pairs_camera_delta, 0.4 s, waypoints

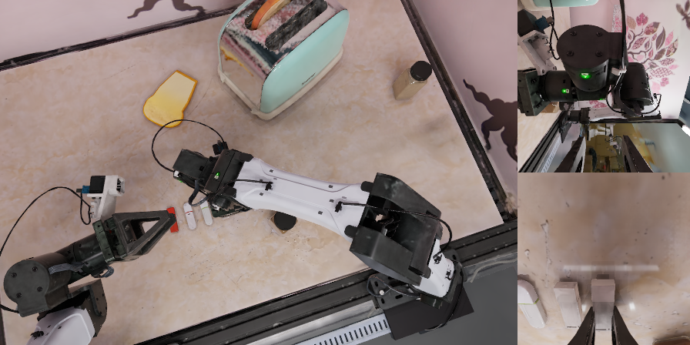R -51 66 734, -4 25 97, 96 -27 11, 16. L -154 77 539, 90 -42 9, -1 -23 -97, 33. Camera 750, 1 -22 -97

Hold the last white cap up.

R: position x=+5 y=+3 z=+4 rotation rx=-0.4 ry=+2.3 rz=-1.0 grip=-16 | L: grip=+1
